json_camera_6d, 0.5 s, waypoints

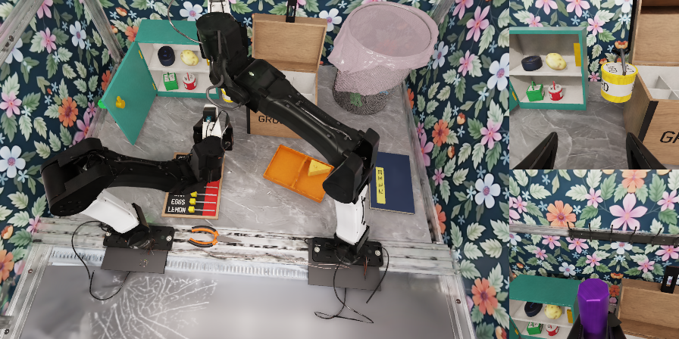R -71 -336 661, -7 -84 54, 100 -8 0, 18. L -111 -145 843, 1 -84 54, 100 2 2, 60. Camera 878, 0 -46 -89
{"right": {"position": [-0.071, -0.336, 0.661], "rotation": [-0.038, -0.537, -0.843, 0.997, -0.078, 0.004], "gripper": 0.018}, "left": {"position": [-0.111, -0.145, 0.843], "rotation": [0.024, -0.544, -0.839, 1.000, 0.019, 0.016], "gripper": 0.060}}

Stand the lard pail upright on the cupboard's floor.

{"right": {"position": [-0.091, -0.325, 0.662], "rotation": [-0.022, -0.536, -0.844, 1.000, -0.009, -0.021], "gripper": 0.000}, "left": {"position": [-0.111, -0.145, 0.843], "rotation": [0.024, -0.544, -0.839, 1.000, 0.019, 0.017], "gripper": 0.060}}
